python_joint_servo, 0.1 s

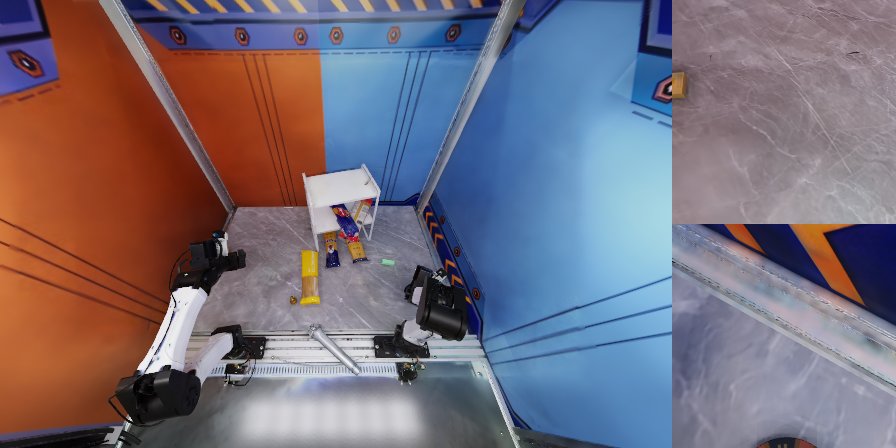R joints -23 87 15 23 30 23, 229 -494 16, 34 -68 -64, -86 -51 8, 38. L joints 8 53 48 -38 1 0, 284 345 211, 72 10 -69, 14 -99 0, 87. Camera -127 -67 890, 65 0 -76, -1 -100 -1
right.servo_j([-0.396, 1.510, 0.255, 0.407, 0.515, 0.394])
right.gripper.move(0.038)
left.servo_j([0.148, 0.925, 0.833, -0.658, 0.016, 0.007])
left.gripper.move(0.087)

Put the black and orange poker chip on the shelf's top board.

right.servo_j([-0.398, 1.477, 0.274, 0.464, 0.520, 0.400])
right.gripper.move(0.000)
